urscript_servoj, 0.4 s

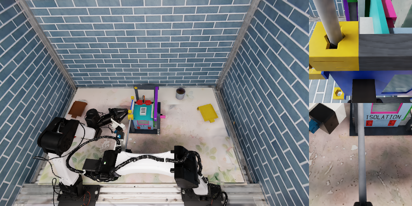R joints 86 113 102 -76 45 86, 150 67 179, 70 -3 -71, -4 -100 0, 7. L joints -11 112 40 71 52 90, 399 97 150, 46 -89 0, -1 0 -100, 22. Camera -120 -86 875, 63 1 -78, 0 -100 -2
servoj([1.5012, 1.9745, 1.7768, -1.3227, 0.7876, 1.5014]) # right
rq_move(236) # right
servoj([-0.1871, 1.9513, 0.7060, 1.2430, 0.9108, 1.5677]) # left
rq_move(196) # left

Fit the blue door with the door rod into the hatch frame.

rq_move(255) # right
servoj([-0.1987, 1.9603, 0.6976, 1.2623, 0.8955, 1.5675]) # left
rq_move(255) # left
